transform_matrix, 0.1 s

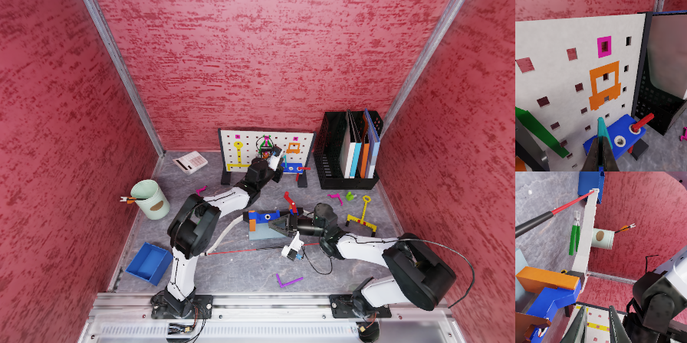R 231 -4 162, 15 98 -16, -11 17 98, 20. L 493 -47 216, 79 -60 -14, -61 -79 -5, 6. Camera -111 64 879, 63 -2 -77, -1 -100 2
right matrix: -0.982 -0.114 0.153 0.231 0.132 0.174 0.976 -0.004 -0.138 0.978 -0.156 0.162; gripper: 0.020
left matrix: 0.086 -0.611 0.787 0.493 -0.126 -0.790 -0.600 -0.047 0.988 -0.048 -0.145 0.216; gripper: 0.006

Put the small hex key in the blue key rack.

right matrix: -0.982 -0.115 0.152 0.231 0.131 0.175 0.976 -0.003 -0.139 0.978 -0.157 0.162
left matrix: 0.072 -0.598 0.798 0.492 -0.199 -0.793 -0.576 -0.048 0.977 -0.118 -0.176 0.216; gripper: 0.000
